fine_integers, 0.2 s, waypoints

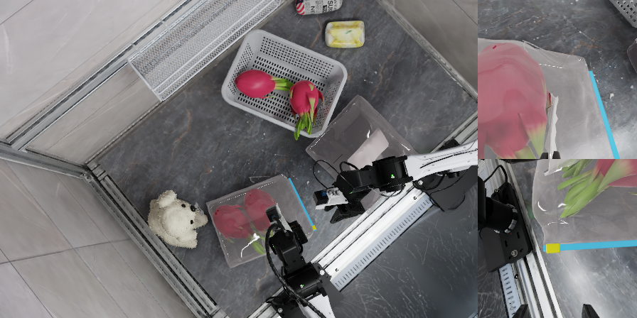R 133 94 153, -13 69 -71, 80 -35 -49, 39. L 213 214 139, 54 -36 -76, -29 -93 23, 2. Camera 305 304 1351, 11 -9 -99, -65 -76 0
13344,9369,15260,-20949,-11290,-2938,3854,21315,21364,13891,26700,-3039,8755,199

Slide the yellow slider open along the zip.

13348,10248,15257,-20735,-11539,-3188,3804,20536,20688,13956,26080,-2577,8649,0
